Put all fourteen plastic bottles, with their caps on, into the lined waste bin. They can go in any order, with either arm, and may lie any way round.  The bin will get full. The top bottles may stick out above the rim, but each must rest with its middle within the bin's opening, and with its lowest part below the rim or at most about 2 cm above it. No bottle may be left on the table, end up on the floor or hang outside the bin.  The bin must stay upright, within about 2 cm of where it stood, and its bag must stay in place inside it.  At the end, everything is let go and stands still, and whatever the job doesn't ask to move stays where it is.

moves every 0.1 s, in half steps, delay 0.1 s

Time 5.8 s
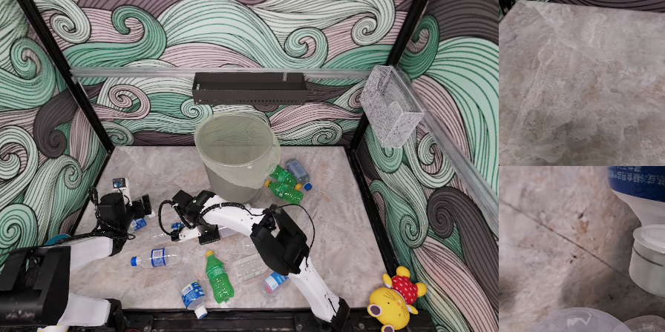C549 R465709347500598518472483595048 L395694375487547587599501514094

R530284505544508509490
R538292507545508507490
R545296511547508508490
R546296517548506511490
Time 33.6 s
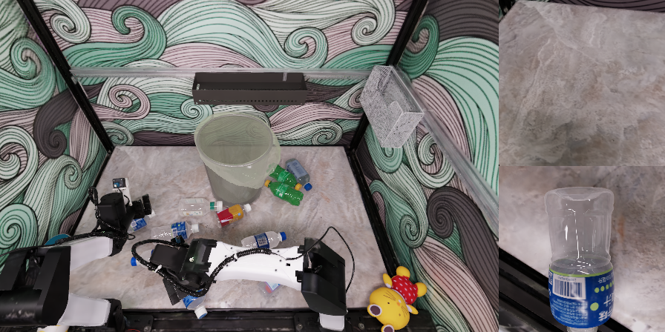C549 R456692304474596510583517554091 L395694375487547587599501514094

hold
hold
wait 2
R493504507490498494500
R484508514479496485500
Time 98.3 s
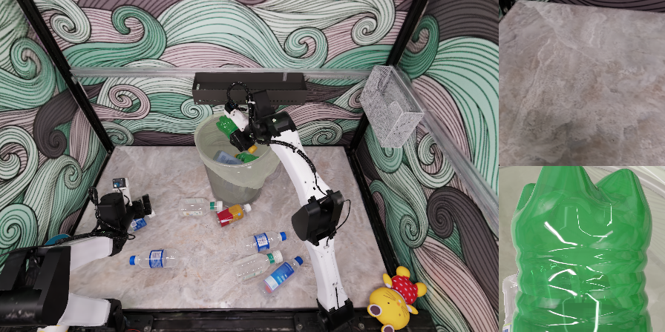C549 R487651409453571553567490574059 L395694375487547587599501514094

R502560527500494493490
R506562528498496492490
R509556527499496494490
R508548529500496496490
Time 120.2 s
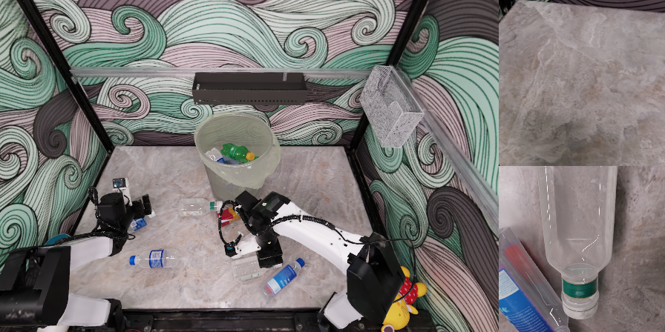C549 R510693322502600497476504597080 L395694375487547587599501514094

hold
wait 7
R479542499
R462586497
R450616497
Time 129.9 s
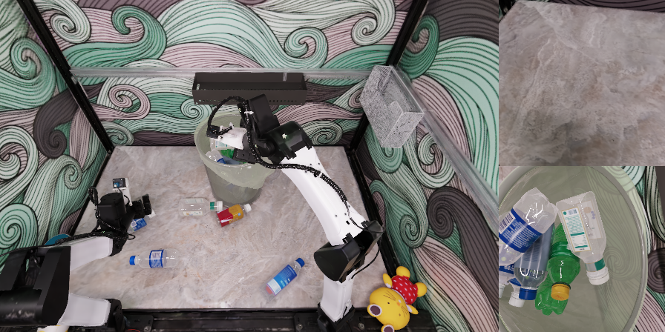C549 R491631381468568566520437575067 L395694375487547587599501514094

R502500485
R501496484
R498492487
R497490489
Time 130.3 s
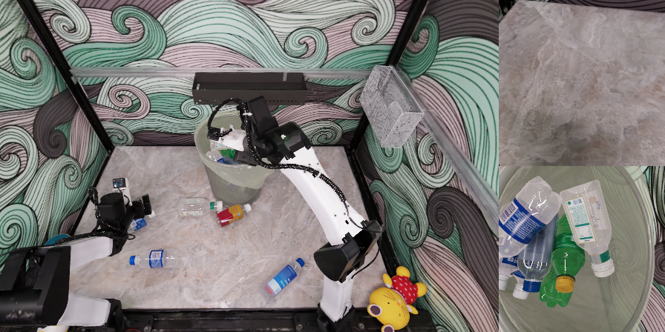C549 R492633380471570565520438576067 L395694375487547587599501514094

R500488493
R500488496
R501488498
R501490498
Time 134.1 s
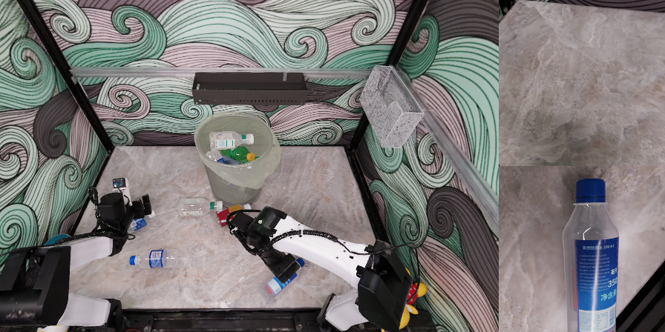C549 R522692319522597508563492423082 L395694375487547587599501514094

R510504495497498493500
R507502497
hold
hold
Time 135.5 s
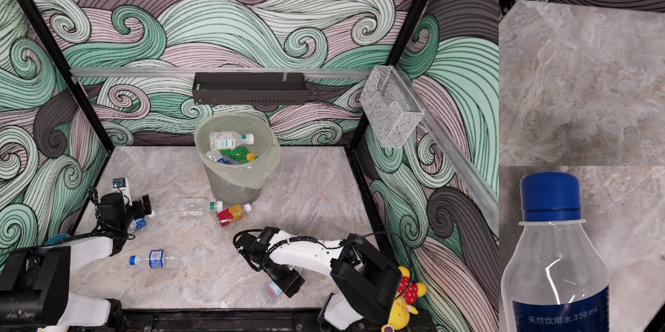C549 R529713314531595502563481425082 L395694375487547587599501514094

R484538523510500514500
R484520523510502511460
R487510520508502510460
R490506515506502506460
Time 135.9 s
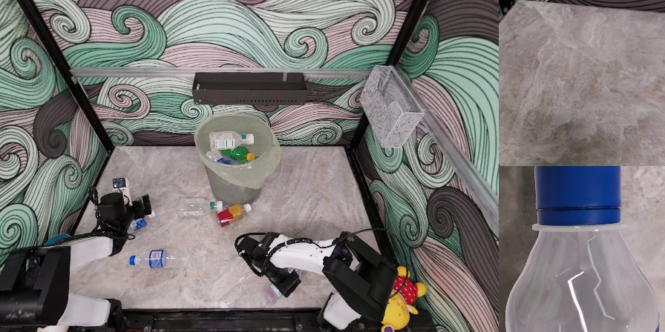C549 R529719315527596504564485425059 L395694375487547587599501514094

R492504514506502506460
R492504514506502506460
R492504514506502506460
R485470531510496506490
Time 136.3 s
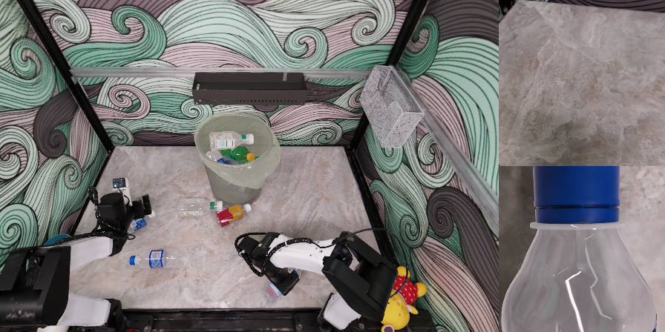C549 R529719315527596505564485425053 L395694375487547587599501514094

R479436546515488510490
R468394570523478512490
R468362581527470510490
R477344582527464505490
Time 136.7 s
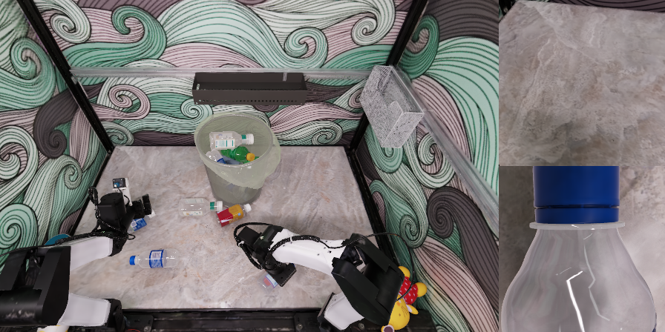C549 R524710323520597514568497427053 L395694375487547587599501514094

R486342579527462498490
R490340576528460496490
R490338576530458497490
R489336578532458498490
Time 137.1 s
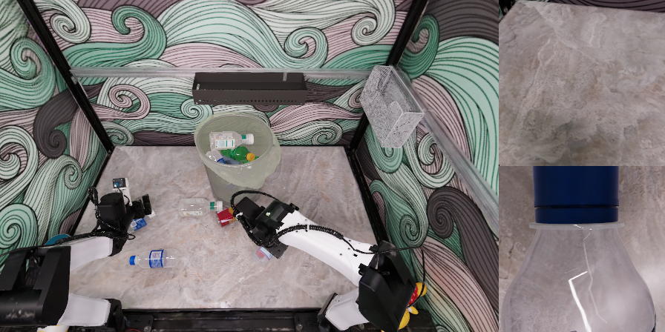C549 R517687338511594533579512440053 L395694375487547587599501514094

R486334579533458500490
R480334582534456498490
R476340584534456498490
R470350590534456498490
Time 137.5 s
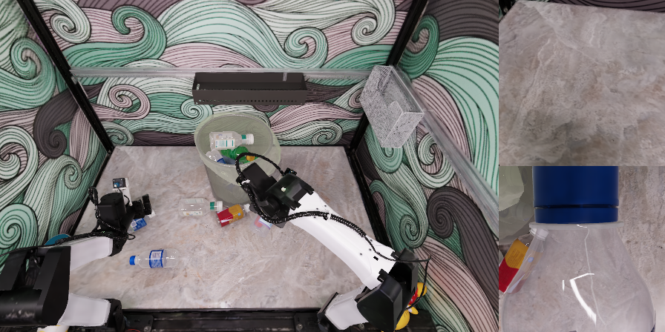C549 R513660351500586550588524459053 L395694375487547587599501514094

R466356592534454498490
R458360598536452499490
R447362601538448503490
R437374609540444504490
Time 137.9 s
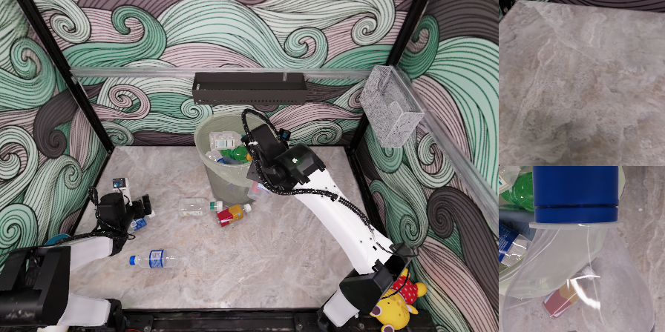C549 R508638367490576564594529481053 L395694375487547587599501514094

R428380615542440505490
R416402627546432502490
R406422632547426501490
R404470624539422494490
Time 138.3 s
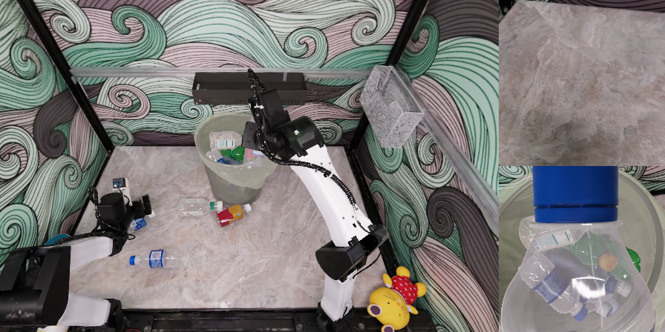C549 R500624387473564572595530509053 L395694375487547587599501514094

R400502615534420491490
R410538583525422487490
R419554558518426486490
R433558529514434485490
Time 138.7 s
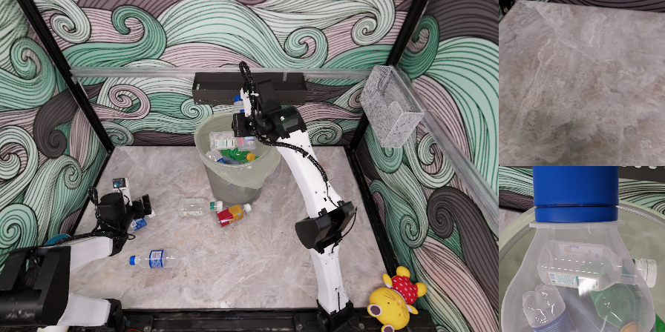C549 R490633405456563565589520541053 L395694375487547587599501514094

R440556517511440486490
R447554505509446489490
R454560502505450489490
R461564499502456489490
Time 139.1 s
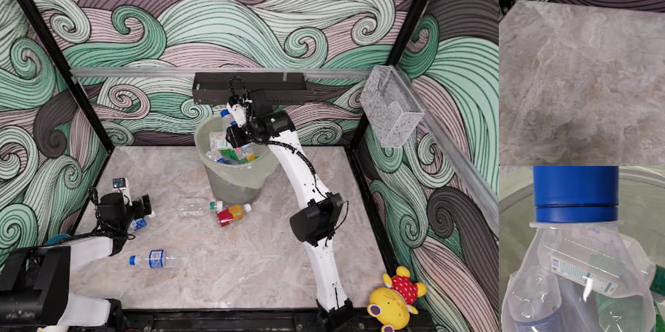C549 R484647406449569551578511562053 L395694375487547587599501514094

R463564498502458489490
R469558493501464491490
R471552489500466493490
R474528493500476500490
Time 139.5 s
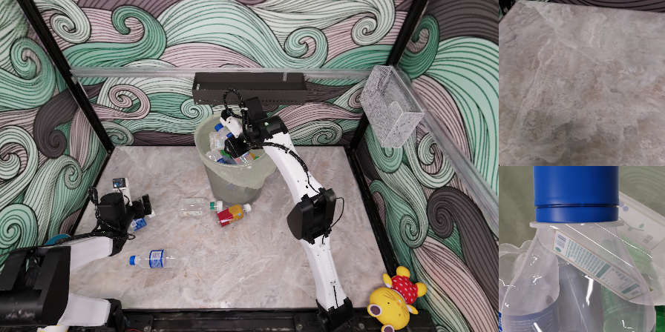C549 R481660405449576541568506573053 L395694375487547587599501514094

R474506496502482504490
R477494495502486508490
R477488495502488508490
R477486495503490511490
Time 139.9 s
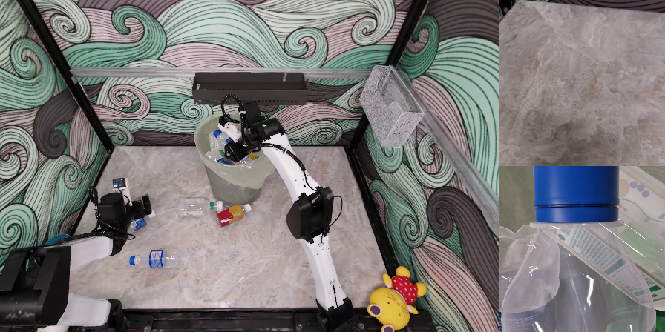C549 R481664405449577538564504577053 L395694375487547587599501514094

R479484496503492511490
R480484497504494509490
R484486499503496507490
R490488501504498505490
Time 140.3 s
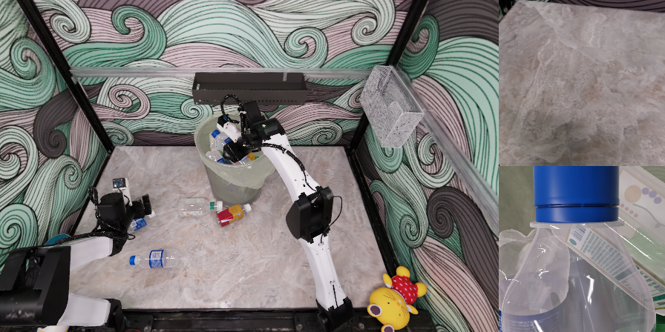C549 R479664404446576536562507579053 L395694375487547587599501514094

R496490502
R498492503
R500494500
R501496498
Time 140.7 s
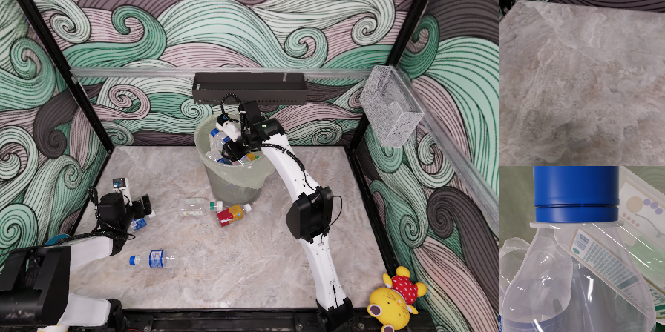C549 R478663405444575536561507579053 L395694375487547587599501514094

R504496498
R504496498
R504492498
R503488499
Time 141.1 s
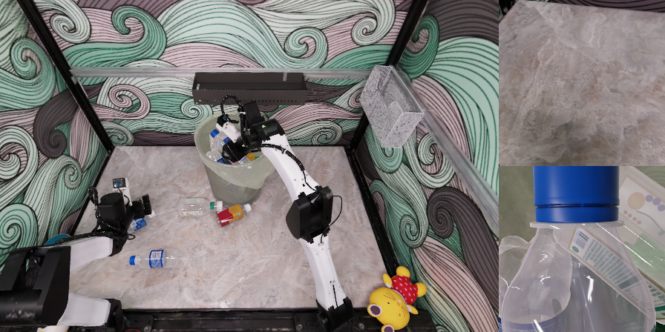C549 R478664405445575536561507579053 L395694375487547587599501514094

R503488499
R503488499
R501488498502500501517
R501488498503500499517
R501490498500500500515
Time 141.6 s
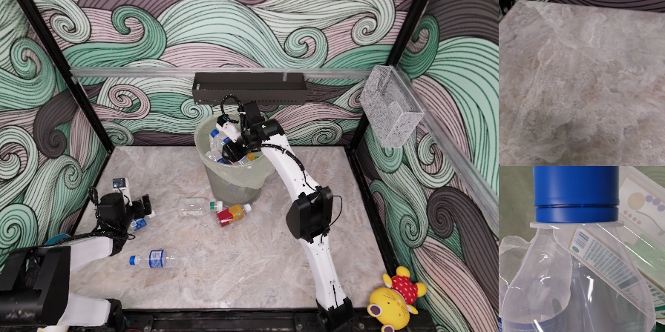C549 R478664405445575536561507579060 L395694375487547587599501514094

R503492499
R503496499
R501512498
R503492499495508504500
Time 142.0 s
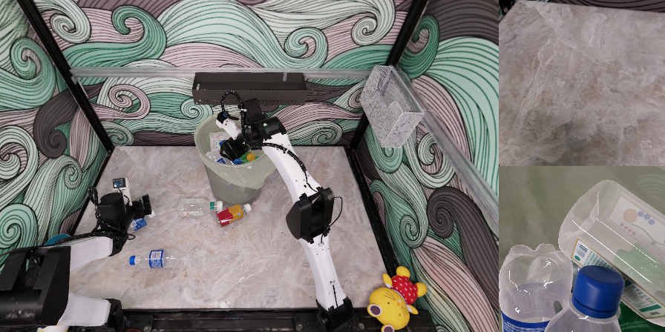C549 R478660405444573538561506579068 L395694375487547587599501514094

R504464505496518514500
R512426503499534521500
R523398498501548524500
R537376467502558520500
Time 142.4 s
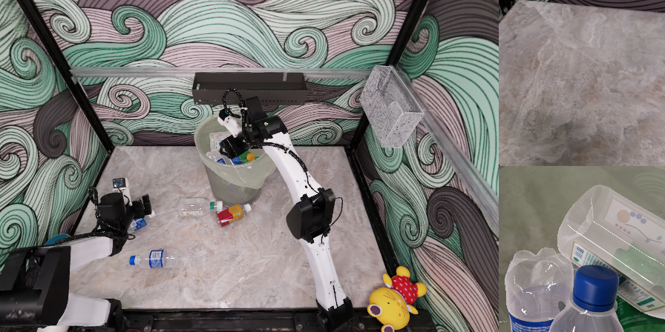C549 R479656405444572541567511574068 L395694375487547587599501514094

R550366442501566517500
R557390413497568512500
R558424399490570508500
R562462404485566505500
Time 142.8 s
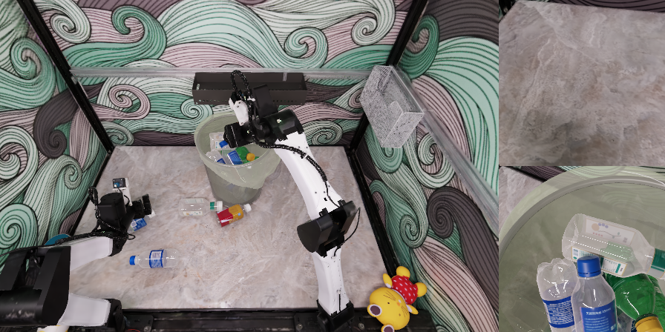C549 R486634395451566557584516552068 L395694375487547587599501514094

R564480420485564505500
R549504455487546502500
R531516484491532499500
R516522505495520497500
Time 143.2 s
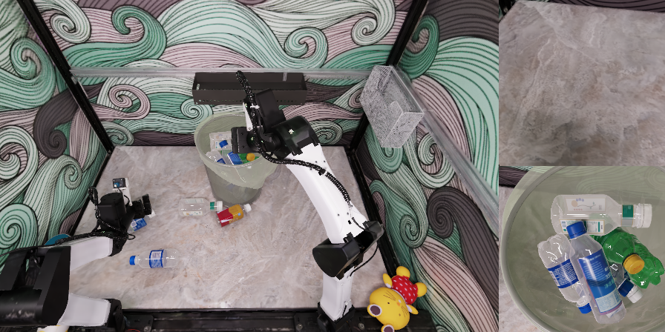C549 R494626382464567565593521530068 L395694375487547587599501514094

R506526509496512495500
R503522507498508496500
R501516506498504496500
R500510504
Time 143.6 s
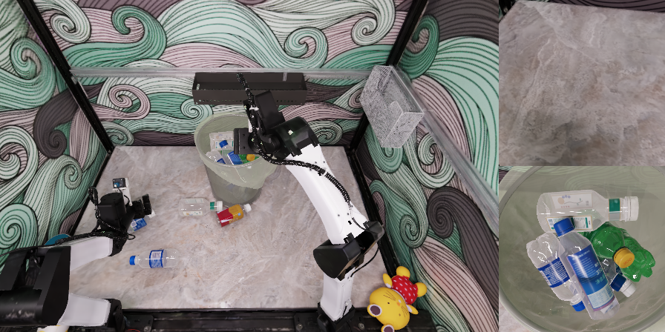C549 R495629382468569565595521524068 L395694375487547587599501514094

R499500506
R497500505
R497500505
R495500504
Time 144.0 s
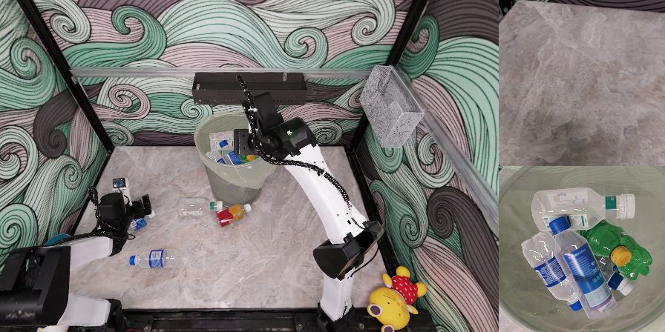C549 R496629383470569565595520523068 L395694375487547587599501514094

R496500502
R498500503
R498500503
R498500503
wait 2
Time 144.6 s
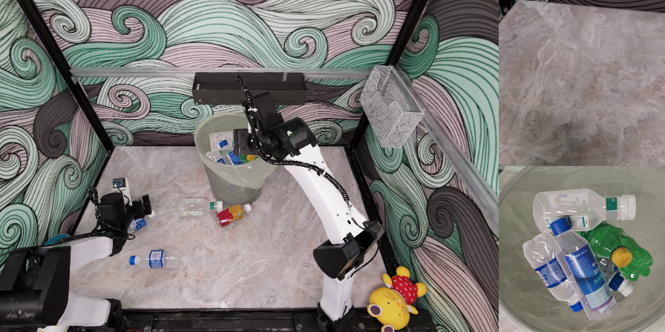C549 R495629383469569566595520523068 L395694375487547587599501514094

hold
R530510493499504497500 L525498506490520508500
R562518484499508494500 L549498512481540516500
R606530467498512492500 L578494515468564525500
R638516456504516490500 L595492514462582531500
R652504449511518493500 L609502502457594535500
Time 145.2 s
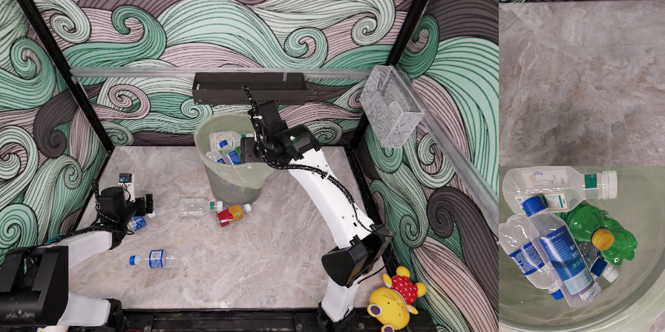C549 R504637380475574563597517519068 L400691378497553585600509497094

R648504448514516492500 L614518486452600536500
R644518451512516491500 L617538471449604537495
R642530454511514490500 L615542459450608535495
R636536453512514489500 L612538449456610534495
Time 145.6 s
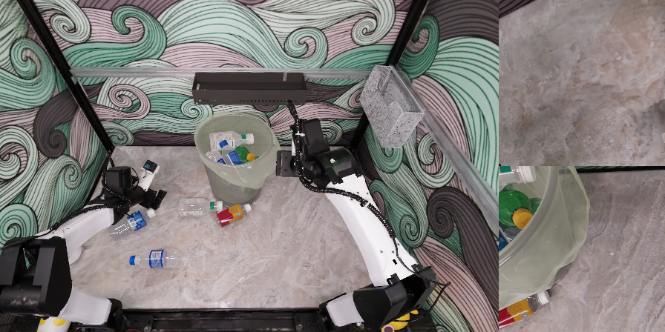C549 R530640372487572568599512507068 L415687384522568570585522451091

R631536449512512489500 L610534444458612530500
R621532450514512490500 L605530438463608526500
R614530453514510490500 L597528435465604523500
R594528459512508489500 L580526432468592518500
